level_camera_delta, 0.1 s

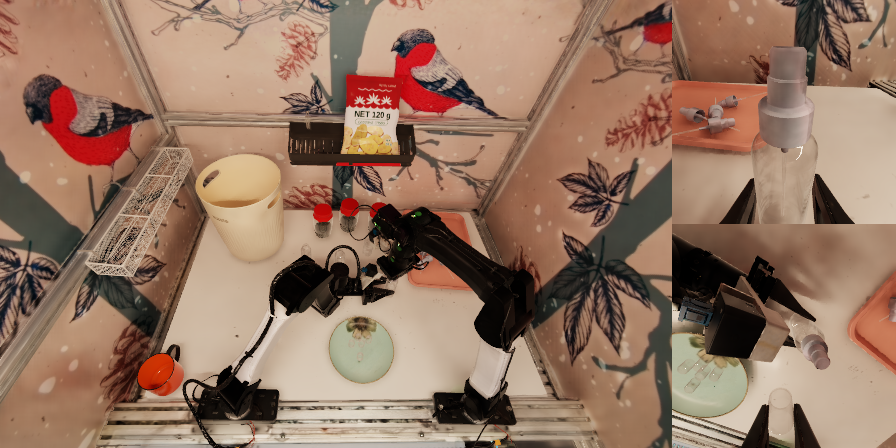R 183 737 452, -2 100 7, 84 -2 54, 16. L 196 866 488, 100 5 5, 5 0 -100, 35. Camera 916, 2 75 66, 100 -3 0

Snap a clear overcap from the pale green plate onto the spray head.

R512500518491504498484 L499503499500500501478
